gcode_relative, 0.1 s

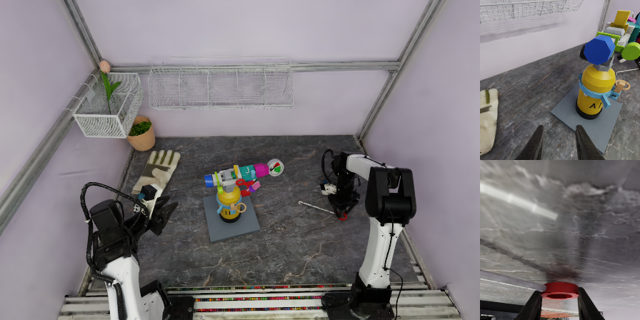R 312 -347 22, -38 -11 -92, 41 -91 -6, 37. L 255 272 231, 76 -58 -29, -61 -79 -1, 30. Camera -110 67 878, 63 -2 -77, -2 -100 0

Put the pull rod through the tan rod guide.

T1 G91 G1 X0.1 Y0.1 Z2.3 A0.0 B0.0 C0.0 S0.0
T2 G91 G1 X0.0 Y0.0 Z0.0 A0.0 B0.0 C0.0 S30.4
